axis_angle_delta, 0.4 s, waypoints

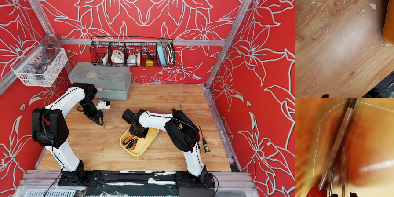R 253 5 30, 16 5 -99, -34 -93 -11, 12. L 272 234 135, -21 -27 -94, -55 -76 34, 35. Camera -158 -47 850, 66 0 -75, 1 -100 1

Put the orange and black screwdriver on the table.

right position: -0.1 -0.1 -1.4; rotation: -0.69 0.65 0.33 0.2; gripper: 1.1
left position: 0.0 0.0 0.0; rotation: 0.63 0.74 -0.24 0.1; gripper: 3.5
